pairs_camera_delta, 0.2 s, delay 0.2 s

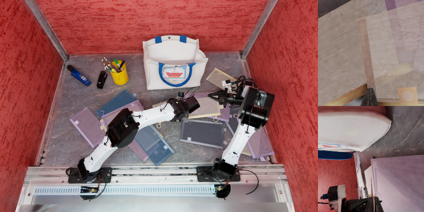R 282 -56 1069, -88 -16 45, 31 53 79, 3. L 103 52 1052, 8 10 99, 99 13 -9, 0. Camera 982, -1 -47 -88

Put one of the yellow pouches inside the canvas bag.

R: position x=+4 y=+0 z=-10 rotation rx=-2.4 ry=+3.3 rz=-1.1 grip=-3 | L: position x=-10 y=-9 z=-28 rotation rx=-1.6 ry=-1.1 rz=+0.6
